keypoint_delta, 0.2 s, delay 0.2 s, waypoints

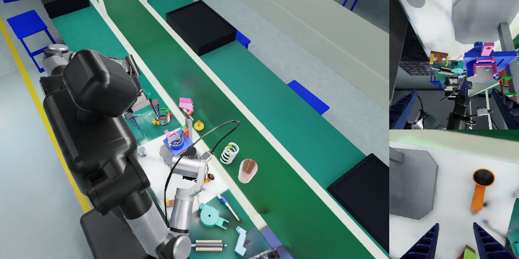R 2 1098 451, 11 93 35, 72 17 -67, 47. L -216 996 666, 38 73 -57, 82 2 57, 103. Camera 1228, 0 84 53, 100 0 0

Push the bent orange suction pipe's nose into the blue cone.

R503517505536518461510498448 L500500500496500497504500503
